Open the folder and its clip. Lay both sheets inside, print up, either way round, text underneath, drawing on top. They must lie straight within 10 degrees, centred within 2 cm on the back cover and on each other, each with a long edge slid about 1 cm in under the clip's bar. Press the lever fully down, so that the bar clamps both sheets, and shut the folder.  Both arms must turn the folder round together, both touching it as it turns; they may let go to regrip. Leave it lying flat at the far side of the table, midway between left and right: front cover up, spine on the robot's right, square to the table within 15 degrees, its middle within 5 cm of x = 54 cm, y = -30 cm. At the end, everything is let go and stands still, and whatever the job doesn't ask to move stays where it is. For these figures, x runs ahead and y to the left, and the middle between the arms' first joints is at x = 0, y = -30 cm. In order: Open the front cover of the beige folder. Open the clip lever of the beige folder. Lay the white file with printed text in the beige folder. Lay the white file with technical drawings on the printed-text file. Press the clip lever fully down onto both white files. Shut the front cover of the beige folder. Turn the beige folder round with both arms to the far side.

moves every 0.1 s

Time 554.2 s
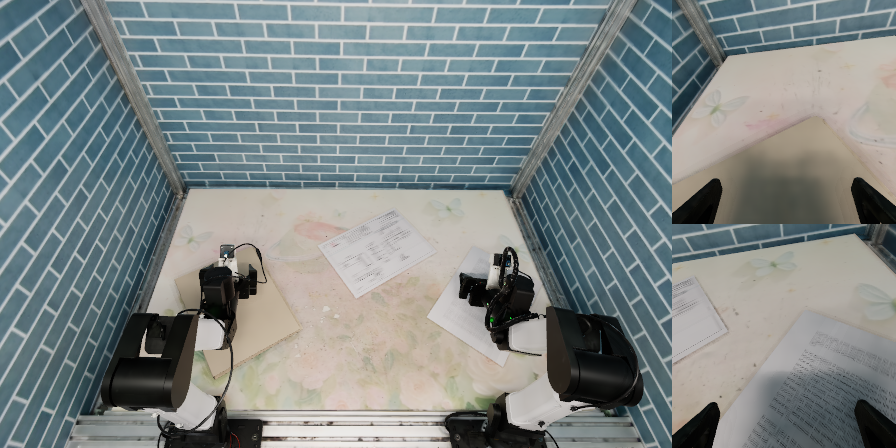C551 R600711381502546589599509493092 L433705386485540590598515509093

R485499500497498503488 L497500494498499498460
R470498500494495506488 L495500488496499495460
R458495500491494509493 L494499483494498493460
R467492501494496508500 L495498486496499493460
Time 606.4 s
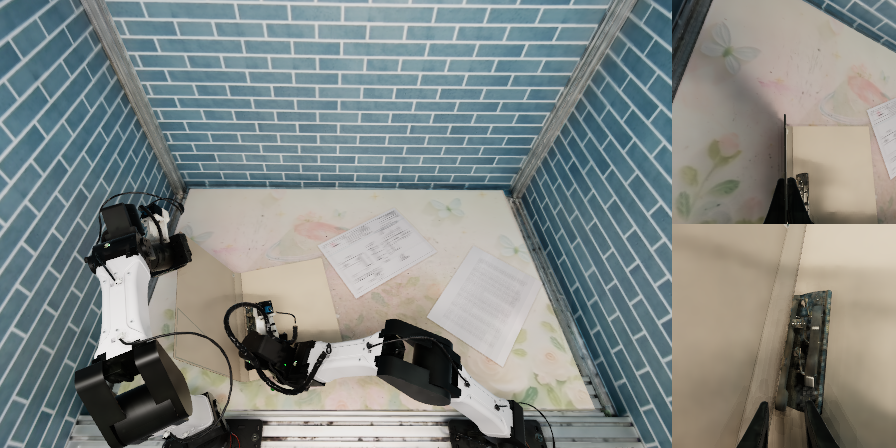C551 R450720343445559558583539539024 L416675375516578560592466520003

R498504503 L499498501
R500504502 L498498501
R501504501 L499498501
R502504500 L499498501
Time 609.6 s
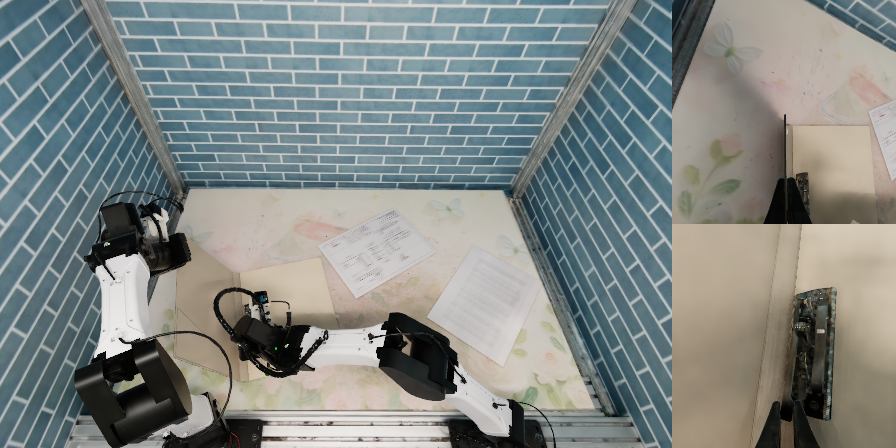C551 R448718344448572547585541532008 L416675376515579560592466522003

R501489502471501494493
R502489502471501494493
R502489503471501494493
R503493501479501496493 L502500500
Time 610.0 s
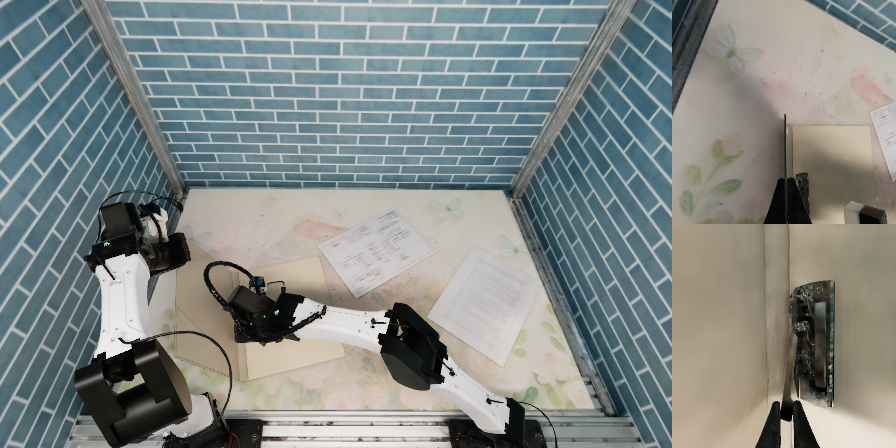C551 R447714345453585525588543521008 L415675376514579560592467522003

R504497499487502498493 L502500500
R504500498493502499493 L503500500
R503499499495502500493 L503500500
R502499499495502500493 L503500500
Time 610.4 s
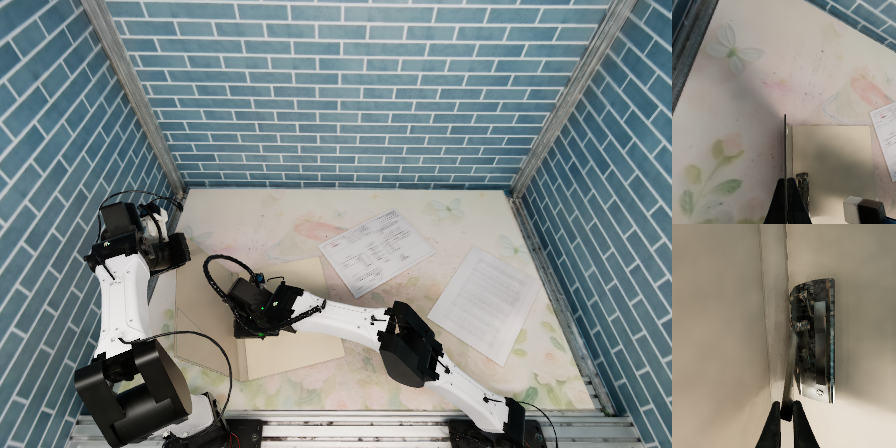C551 R447714346453586521588543518008 L415675376514579560592467522003

R502499499496502500493 L502500500
R502499499496501500493
hold
hold
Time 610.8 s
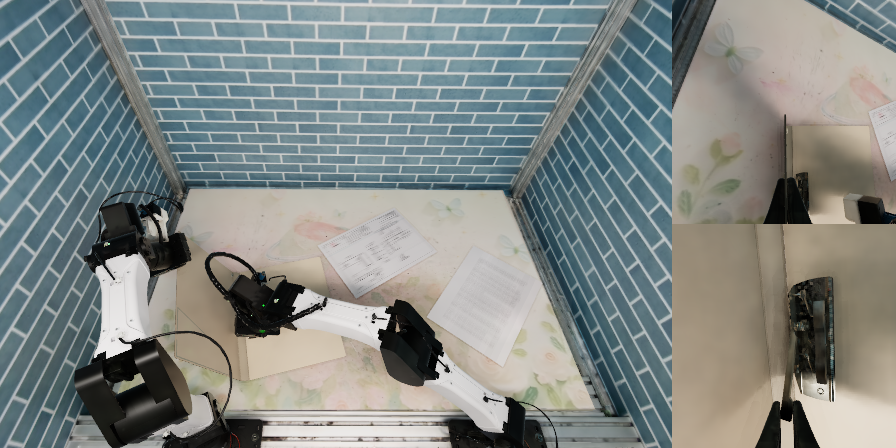C551 R448713346454587519588544516008 L416675376515579560591466522003

hold
hold
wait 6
R498498501501500500509
R498496503
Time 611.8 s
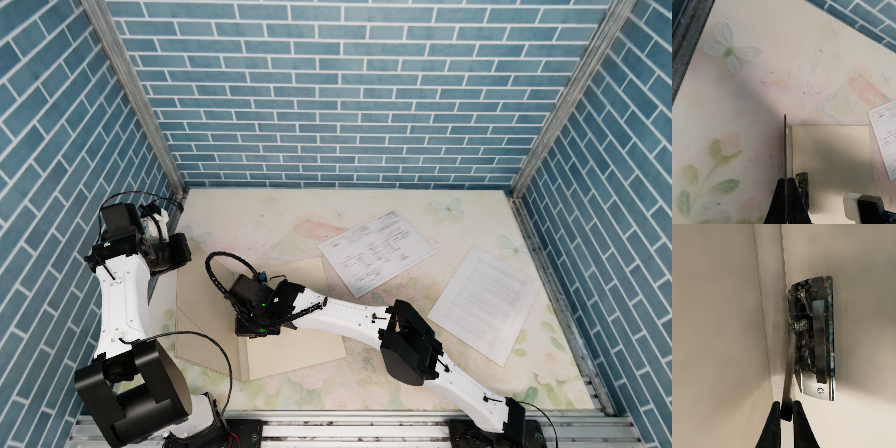C551 R448713346454587518589544515008 L416675375515578560591466522003

R497494505
R497491508
R496486512
R495481515503501503500
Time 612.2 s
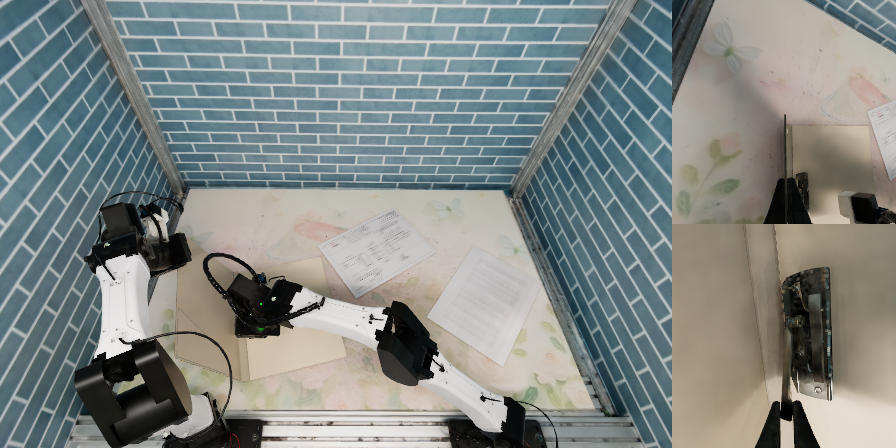C551 R448715345457589515590541514008 L416675375515578560591466522003

R494478519505501503500
R493475523507501504500
R492473527509501505500
R491472531511501507500
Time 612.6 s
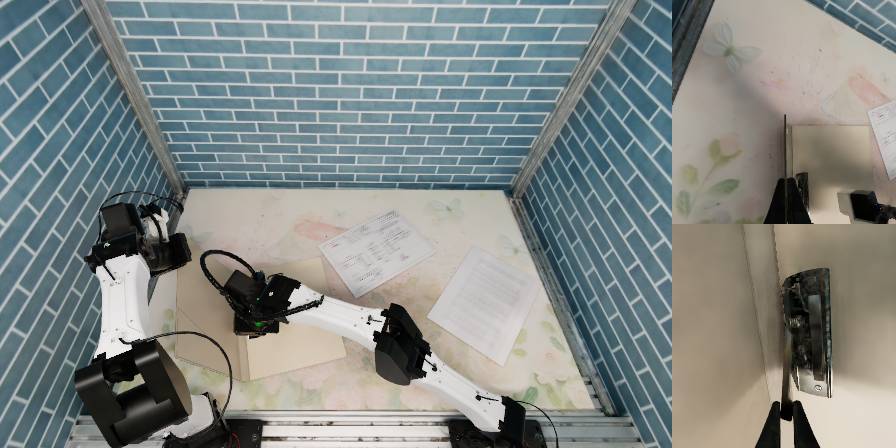C551 R448714345459590512591539513008 L416675375515578560591466522003

R490472535513501508500
R489471539515501508500
R488471544517501509500
R487471548518502510500
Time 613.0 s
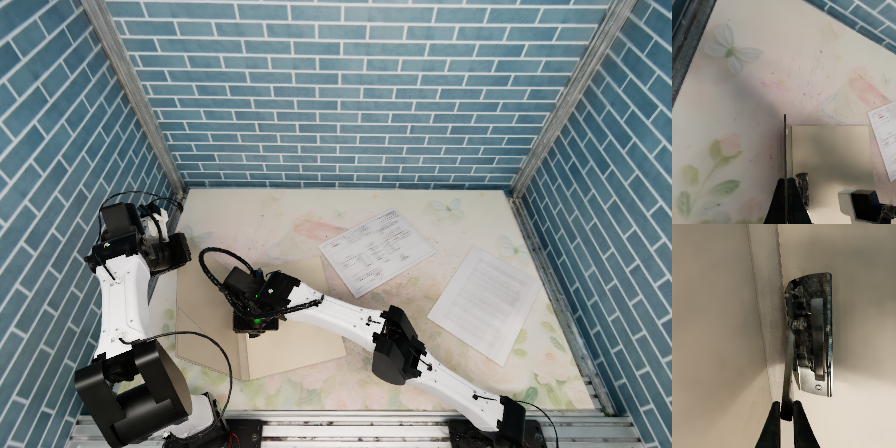C551 R448713346459591512591539515008 L416675376515578561591466522003

R486472551519503510500
R486473555521503511500
R486475557522504511500 L503500498
R487477560522505511500 L504501497
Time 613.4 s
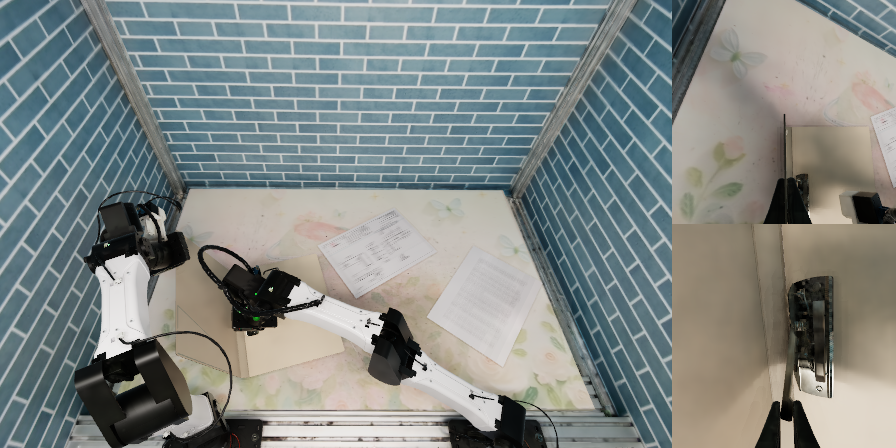C551 R446713348458590513590539519008 L414675376512578562591467524003

R486478564523506511500 L505501497
R485480568524506512500 L505501497
R487480567524507511500 L506502496498503498499
R489482567523508511500 L508503495497503497498
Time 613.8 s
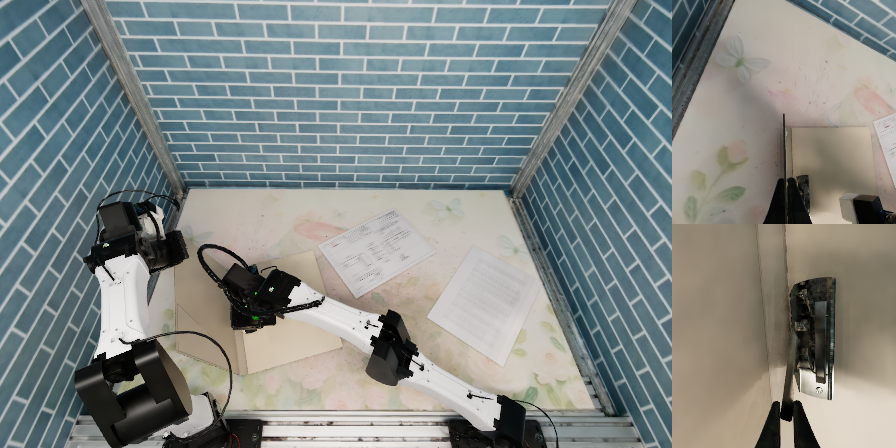C551 R445713349456589514589540523008 L413674377510577563591468525003

R489483569523509511500 L510504494497504497498
R489485571524510511500 L511504494497504497498
R489484570523510511500 L511504494497504497498
R490486572524511511500 L512504493497505496498
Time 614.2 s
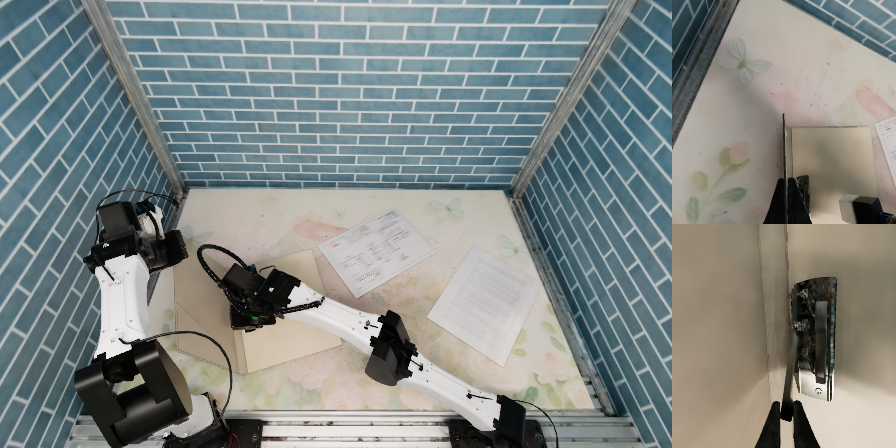C551 R444713350455588515588540525008 L412674378509577563591468525003

R490485571523511511500 L513505493496505496498
R491485571523512511500 L513505492496505496498
R491484571522512511500 L513505492496505496498
R491484570522512511500 L513505492496505496498
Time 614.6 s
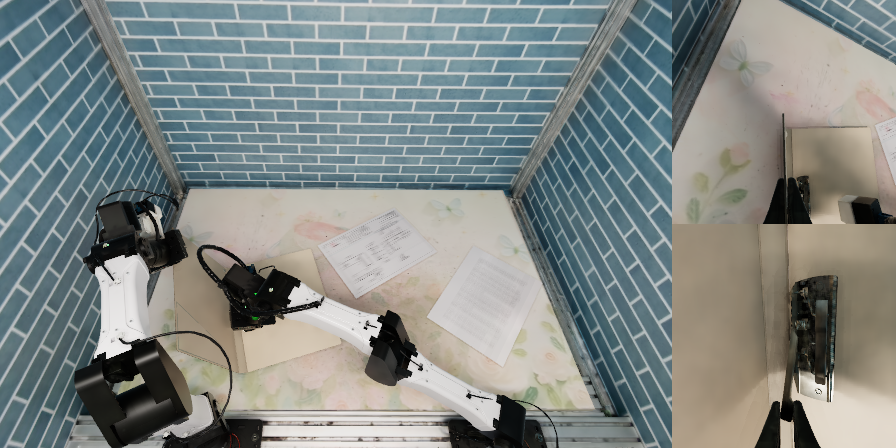C551 R444714350455588515588540527008 L412674378509576564592469525003

R491483570522513511500 L514505492496505496498
R491483570522513511500 L514505492496505496498
R491483570522513511500 L514506491496505496498
R491482571522513512500 L514506491495505496498
R491481570522513512500 L514506491495505496498
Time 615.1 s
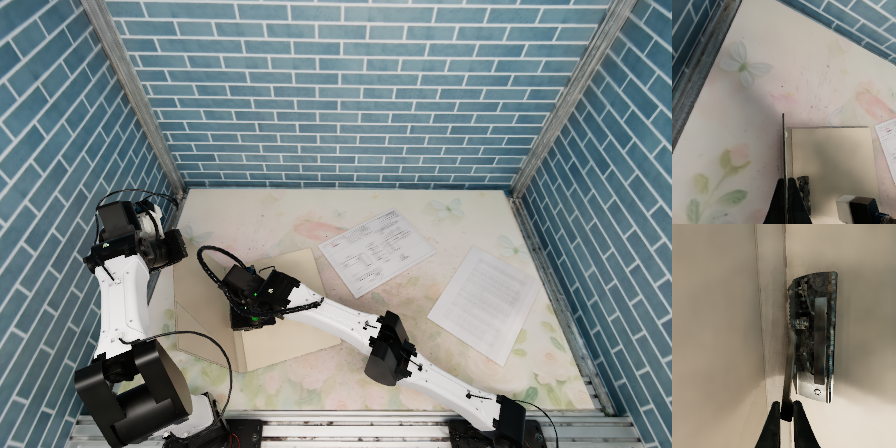C551 R444714350456588515588540527008 L412674378508576564592469525003

R492480570522513512500 L514506491495505495498
R491480570522513512500 L514506491495505495498
R491480570522513512500 L514506491495505496498
R492480570522513512500 L514506491495505495498
R500500500500500500500 L514506491495505495498
L514506490495505495498
R500497504 L514506491495505495498
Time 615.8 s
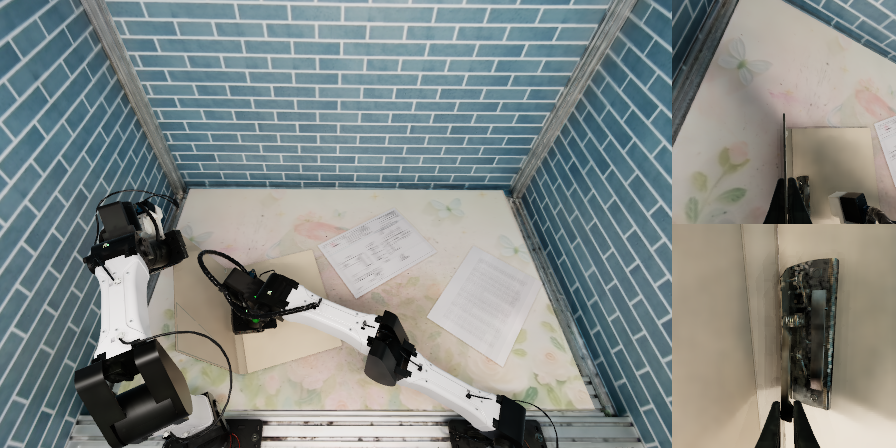C551 R445718348458590510589538526008 L413674377510577563591468525003

R497488510505502503500 L512505492496505496498
R494483515507502505500 L508503495497503498499
R492481518508502506500 L505502496497501498499
R490479520509503507500 L503502497
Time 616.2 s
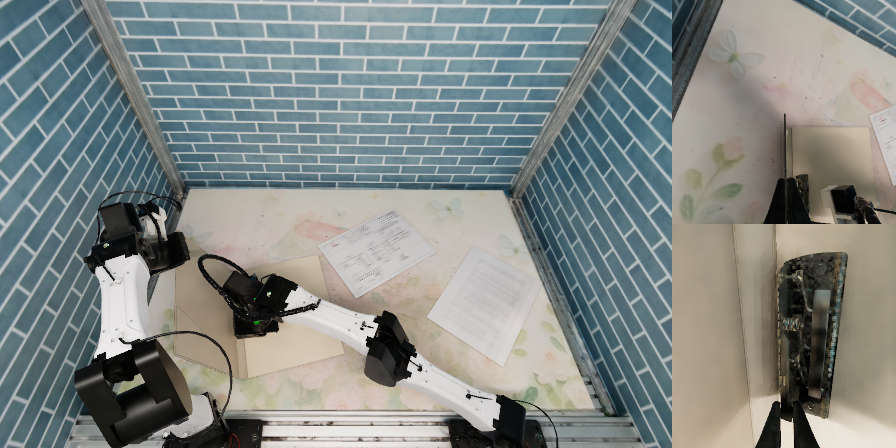C551 R447720346461592507590537525008 L415675376513577562592467522003

R491479520509503507500 L503501498
R491477517510503507519 L502500498
R492476515510504508519 L502500498
R494473508512505511511
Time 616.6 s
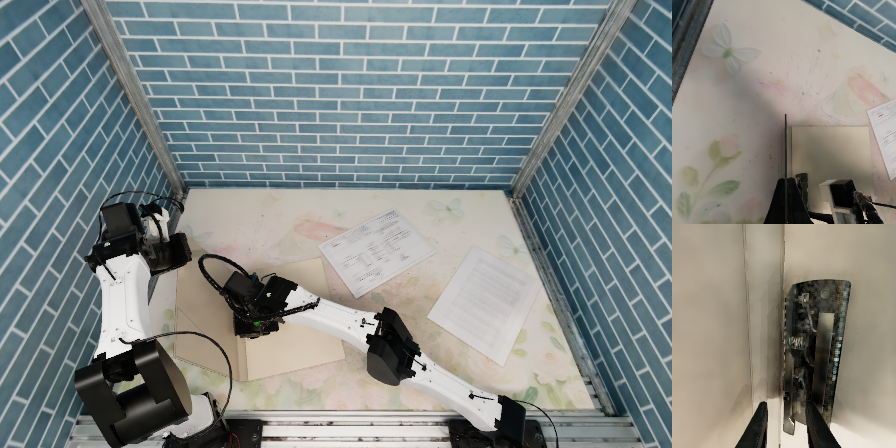C551 R447720347460591510590537525025 L416675376516578560592466521003

R497474506515508513500 L497499501
R496473504520510516500 L495498502
R492472503523511518500 L493498503502497502499
R490473501526509518500 L491497504502497503499
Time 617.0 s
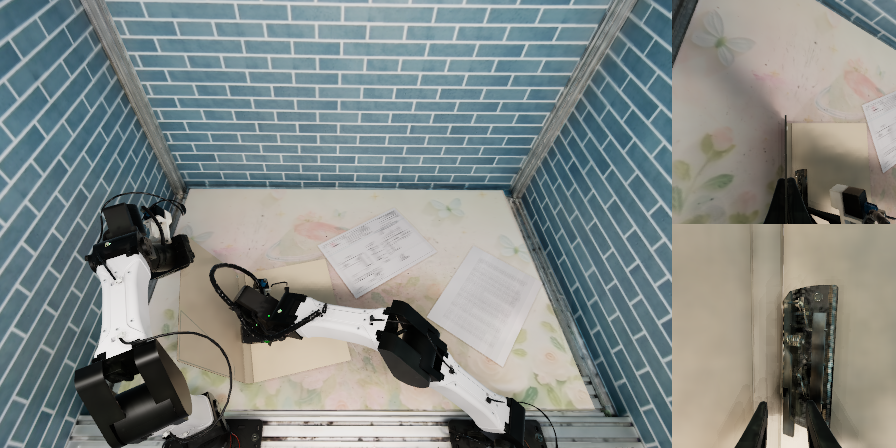C551 R450719346454585527588540524025 L418676374519579558591463521003

R490474499527506517500 L491497505503498504499
R490475497526504515500 L492497505503498504499
R488475495525501514500 L493497505503498503499
R487475495521500512500 L493497505503498503499
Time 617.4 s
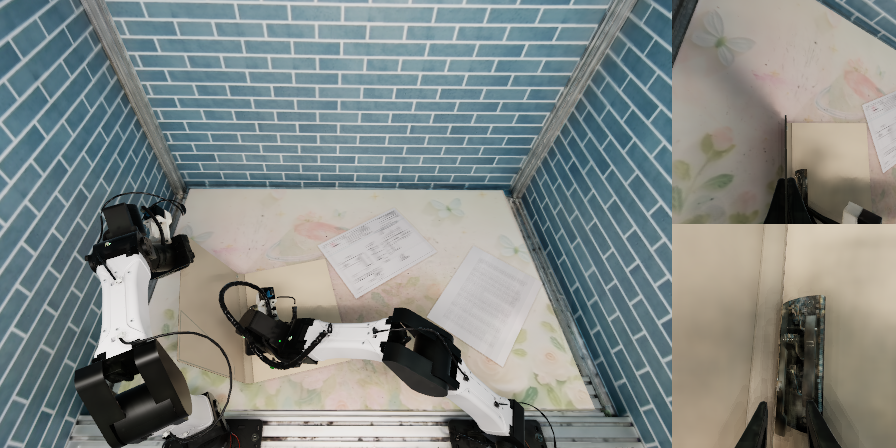C551 R452719346450572548587540529025 L418676374519579558591463521003

R488475494521499511500 L493497505503498503499
R489476492521499511500 L493497505502498503499
R490476491519498510500 L494497505502499503499
R489475491514498509500 L495498504502499503499
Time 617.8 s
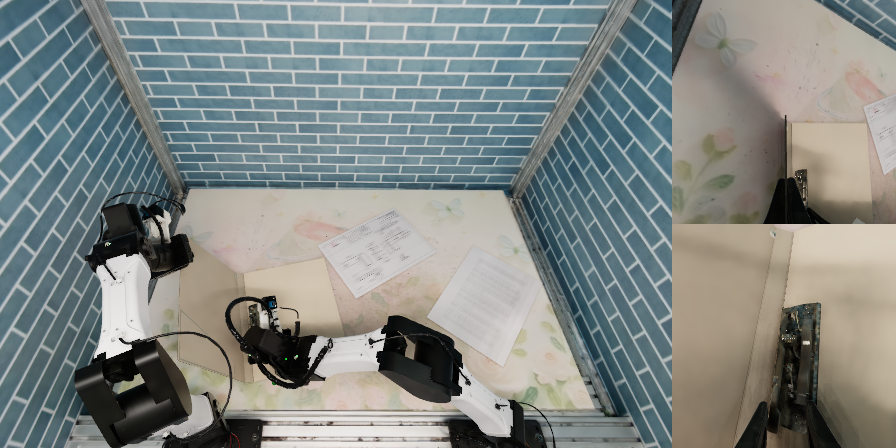C551 R453720346449561561586537535025 L418676375518579559591464522003

R487474492508497508500 L495498504502499503499
R486474491505496508500 L496498504502500502499
R484475489503496508500 L498498503
R484476488502495508500 L499499502
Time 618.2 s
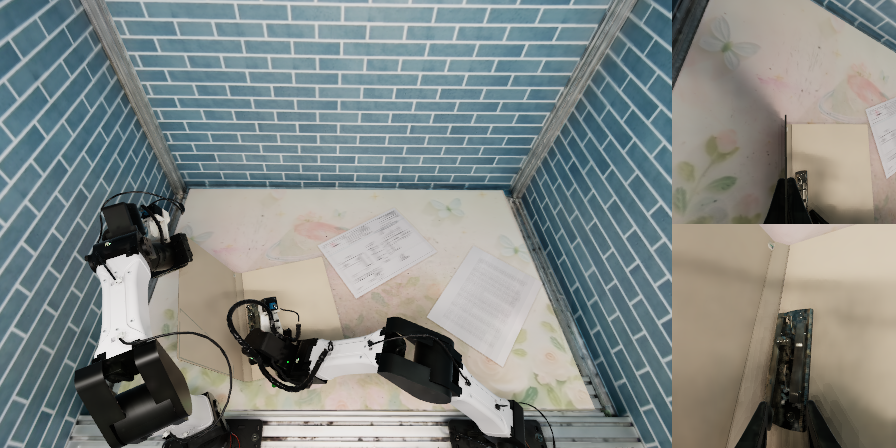C551 R453719346449557564586536537025 L417675375516579559591465522003

R485477488501496507500 L499499502
R488481491501496506500 L499499502
R492486495500498505500 L499499502
R496494498499498503500 L499499502
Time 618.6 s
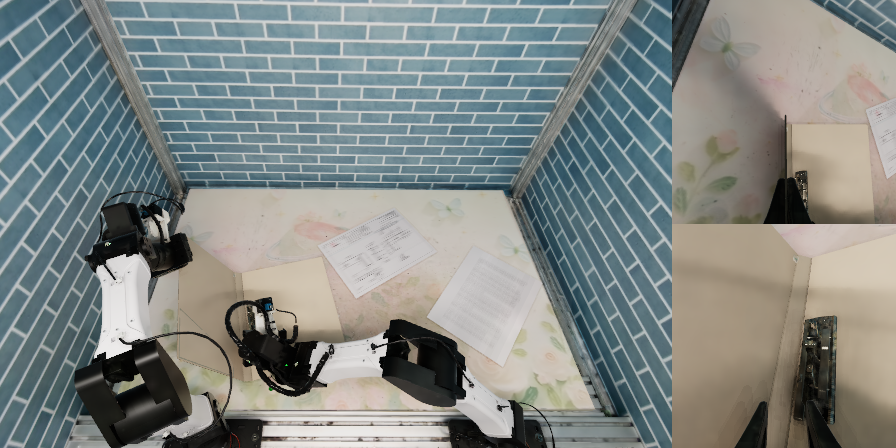C551 R449713344444553564583540540025 L417675375516579559591465522003

R498500499 L499499502
R500503499 L499499502
R501504499 L499499502
R501503500 L499499502
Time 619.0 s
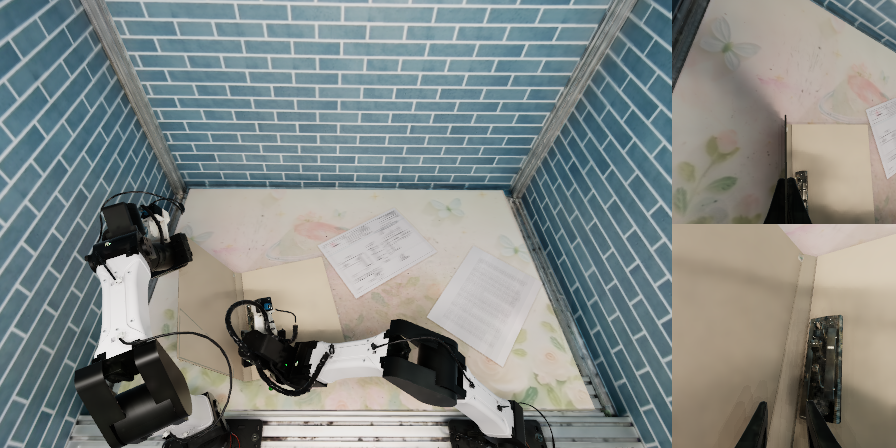C551 R449713343443553563582541540025 L417675375516579559591465522003

R502503501 L499499502
R502503501 L499499502
R502503501 L499499502
R502503501 L500499502
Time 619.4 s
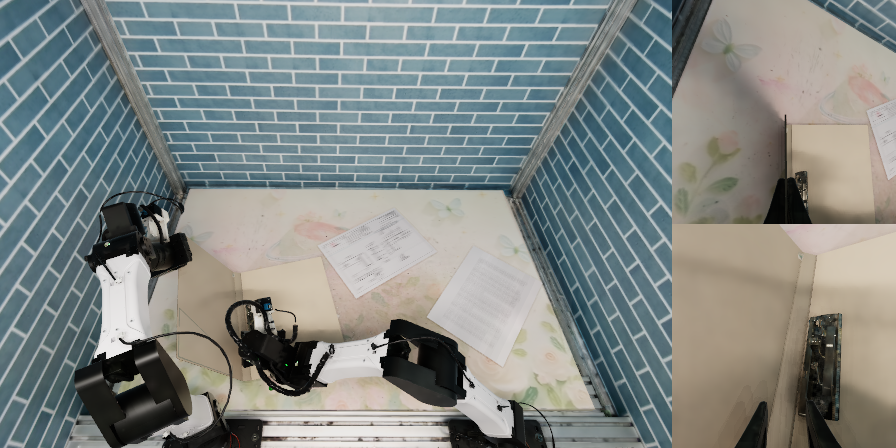C551 R449713343442553562582541541025 L416675375515579560591465522003

R502502501
R502502501
hold
hold
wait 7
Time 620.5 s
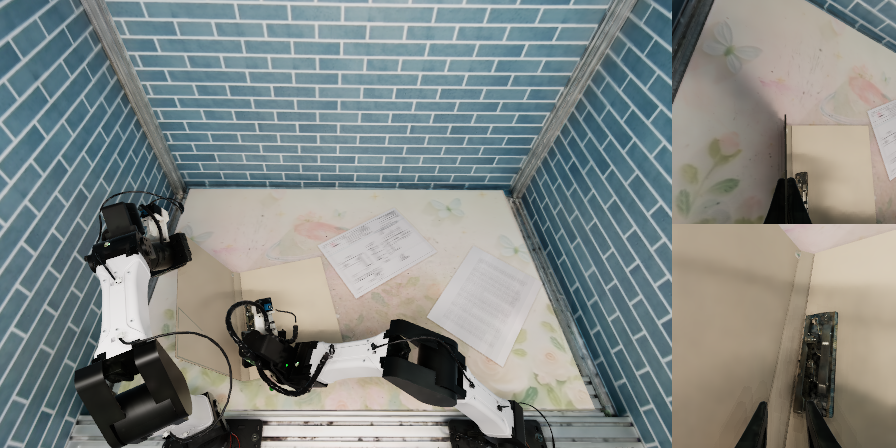C551 R449713343443553562582541541025 L416675375515579560591466522003

hold
R501505499498500498500
R503510498496500496500
R503513498495499495500
R501513498495499496500
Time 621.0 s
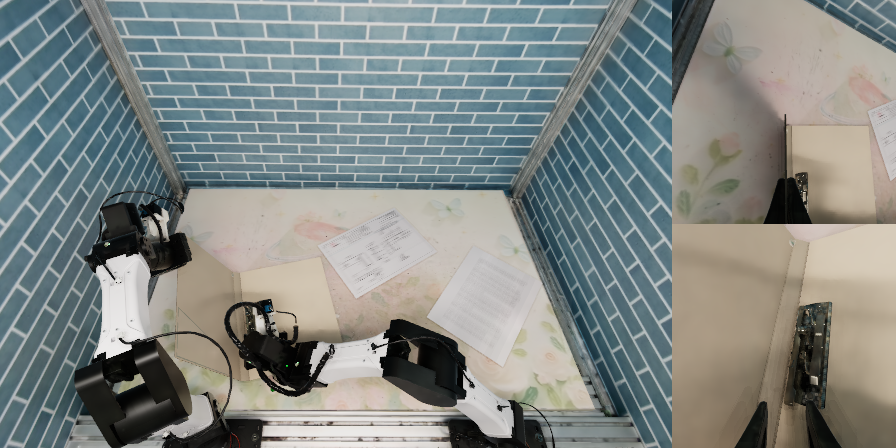C551 R450716342444557560583539540025 L416675376515579560591466522003

R499509499496499498500
R497509502
R496510503
R496509504
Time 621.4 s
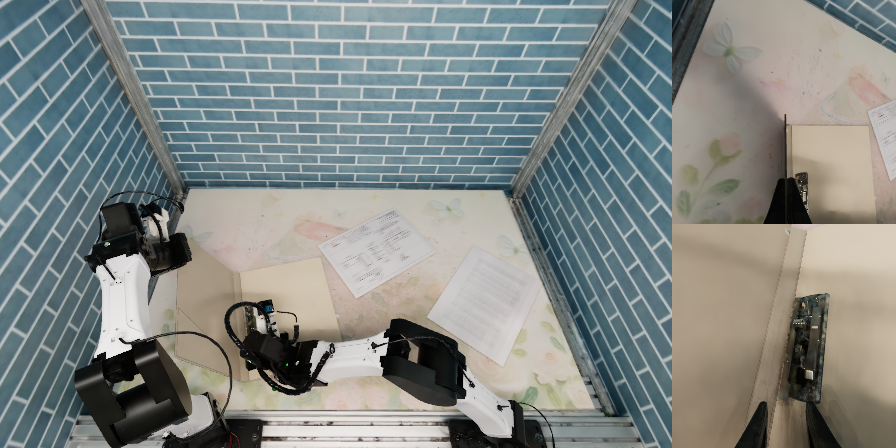C551 R451717342445559558583539540025 L416675376515578560591466522003

R496512504
R495515504
R495515504
R495515503
R495515503
R495515503
R495515503
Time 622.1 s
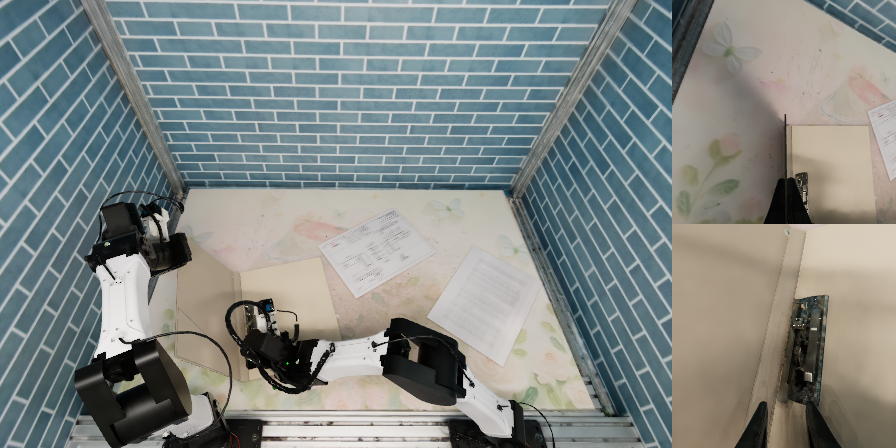C551 R451717342444559558583539540025 L416675376515578560591466521003

R495515503
R496513502
R497506501
R500505500
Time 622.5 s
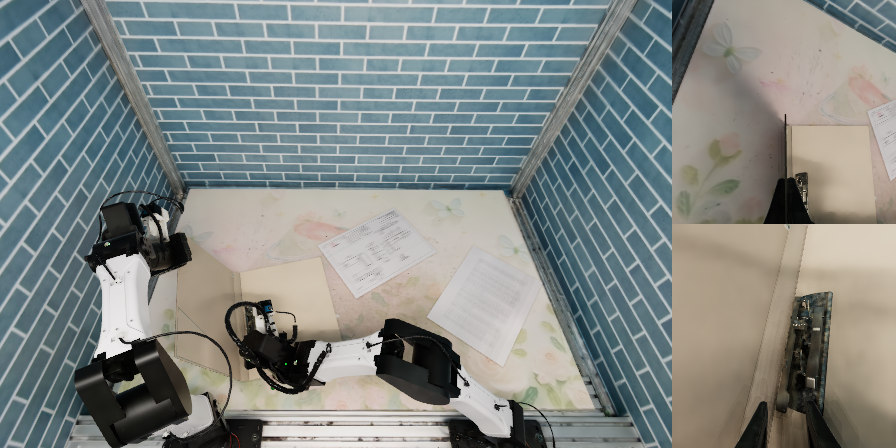C551 R449720343444559558583540540025 L416675376515578560592466521003

R501505500
R502505500
R502505499
R502505499
R502505499
R502505499
R503504499
R503504499
R503504499
R503504499
R502504499
R503504499
R502504499
R502504499
R502504499
R502504499
R502504499
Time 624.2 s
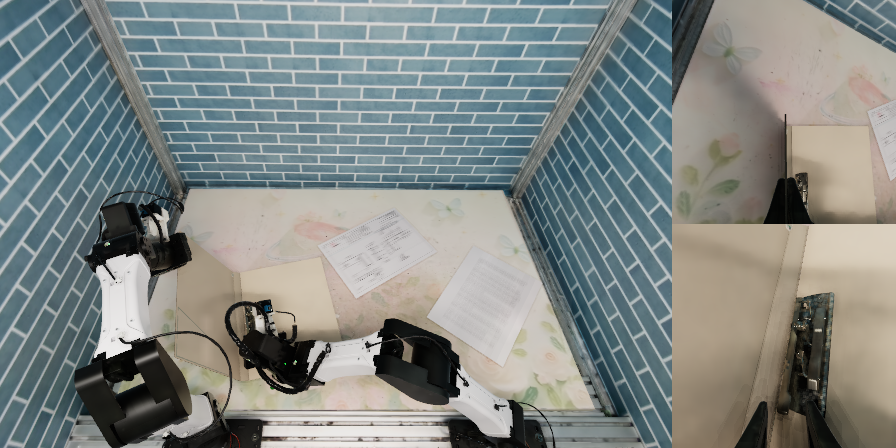C551 R449720343444558558583540539025 L416675376515578560592466521003

R502504499500500498475
R502505499500500498475
R501504499500500499490
R503505500
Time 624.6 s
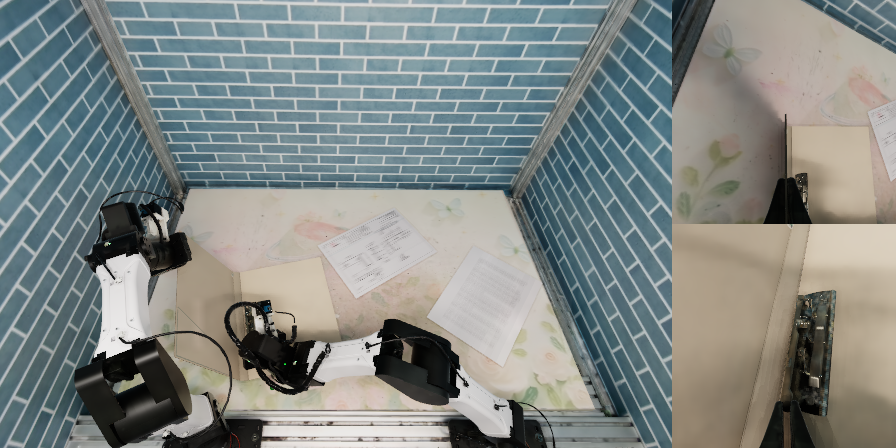C551 R449720343443558558582541539002 L416675376515578561592466521003

R503505500499501498500
R503504500498500498500 L501501498
R502499501492500496500 L501501498
R502494501486500494500 L501501498
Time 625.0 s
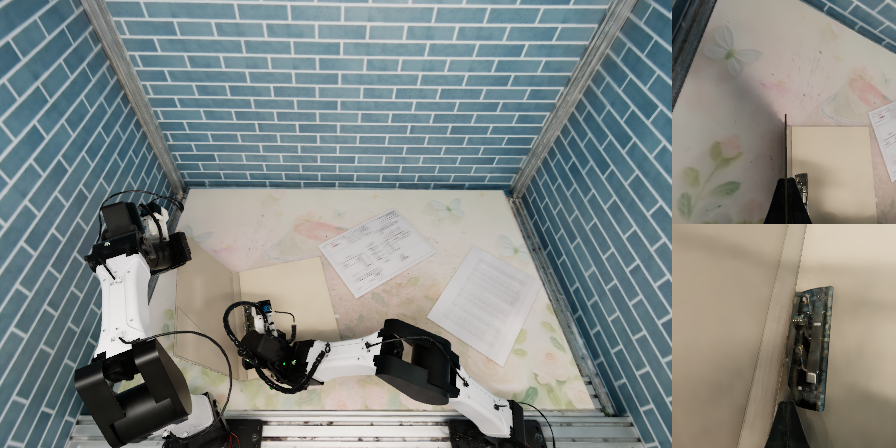C551 R449720342444562556583540538000 L416675376515578561592466521003

R501488503479500493500 L502501498
R500481506476501494500 L502501498
R499477508474501495500 L502501498
R498475506474501495500 L501501498
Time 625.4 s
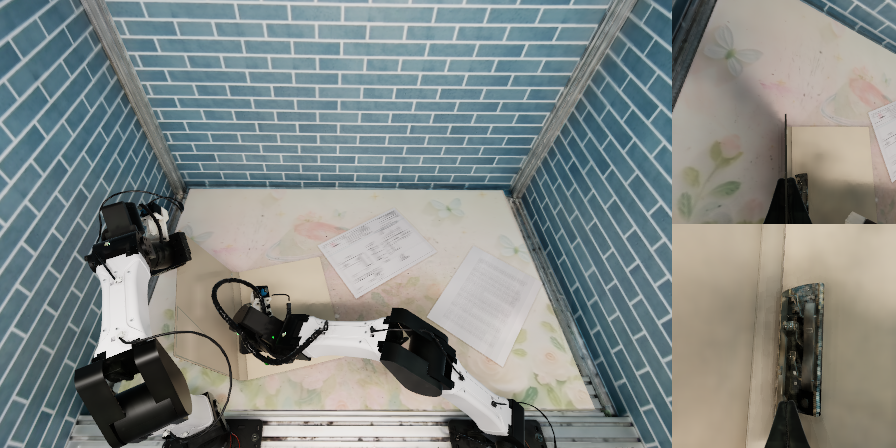C551 R449718346451578540587541527000 L416675376515578561592466521003

R498479499481500498500 L501501498
R499485493488499499500 L501501498
R501490492494499500500 L502501498
R494486494498498503500 L502501498
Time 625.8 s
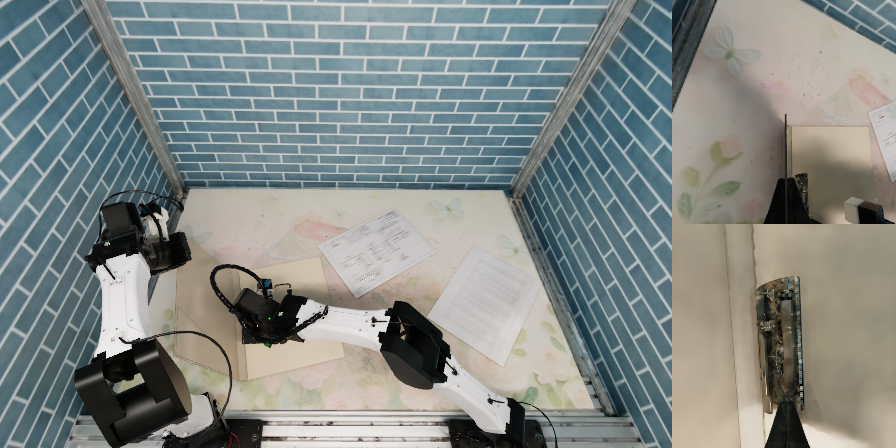C551 R452719346458586529591538519000 L416675376515578561592466521003

R489479498501498506500 L501501498
R486475501503499508500 L501501498
R486475502503499508500 L501501498
R488477501503499507500
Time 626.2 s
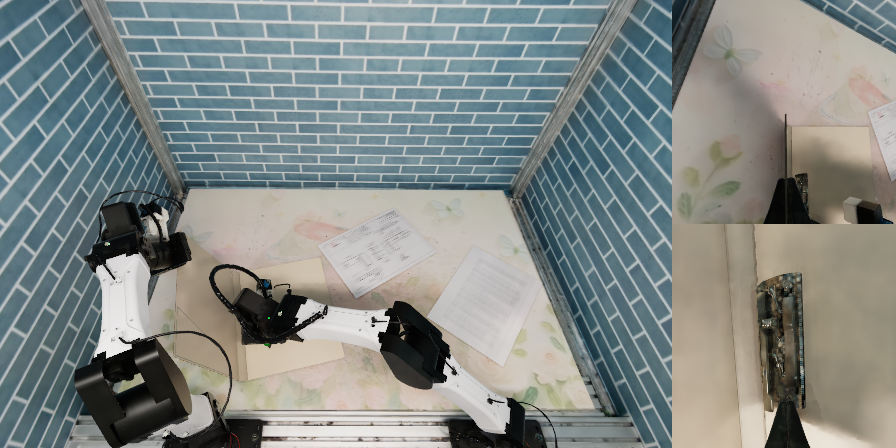C551 R451718346457586528590539519000 L416675376515578561592466521003

R489480501503499506500
R492483501502499505500
R495486501502500504500
R497488501502500503500
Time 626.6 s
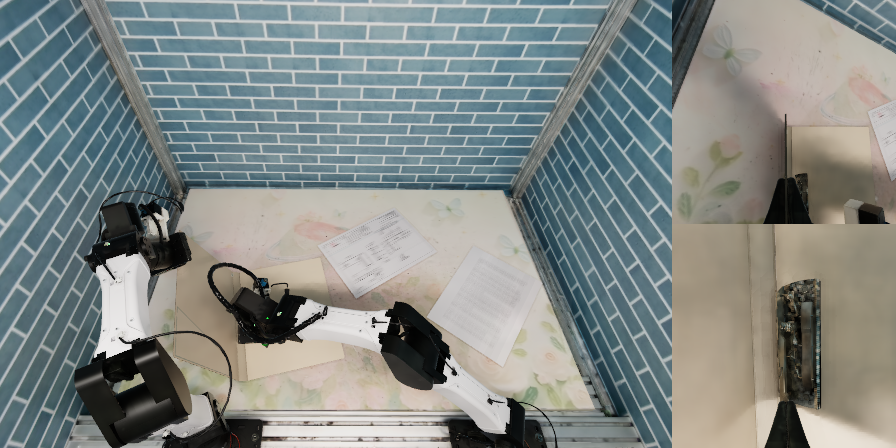C551 R449716346454584529588542520000 L416675376515578561592466521003

R499490501
R500493501
R502499501
R503504500
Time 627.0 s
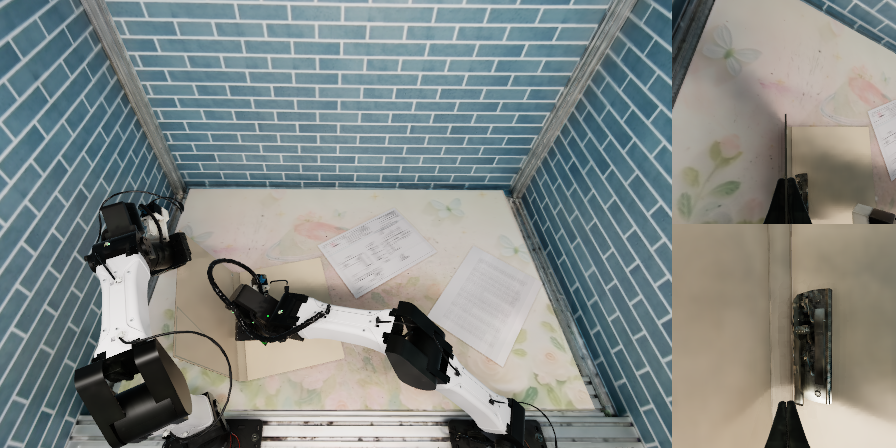C551 R448712346451582530587545521000 L416675376515578561592466521003

R504507500
R504507500
R503506500
R502503501
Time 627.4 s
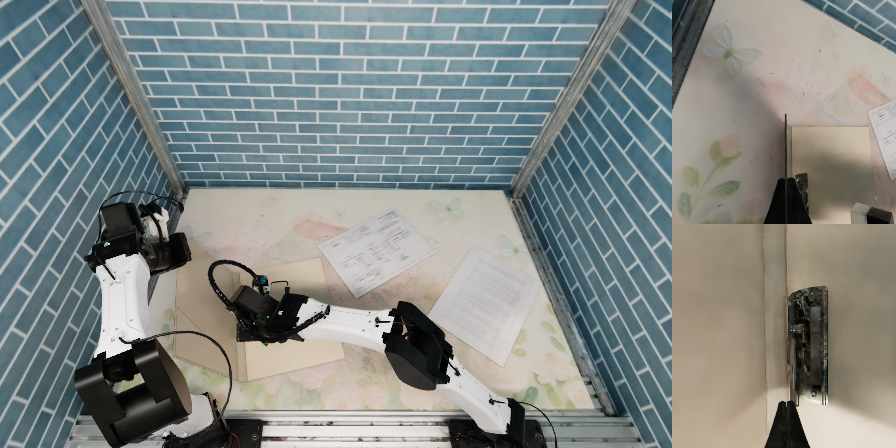C551 R448713346452582530588544521000 L416675376515578560592466521003

R501502501
R501502501
R501502500
R501502500
R501502500
R501503498503500500526 L500501500
R501504496506500501526 L500502500
R501503495509500502519
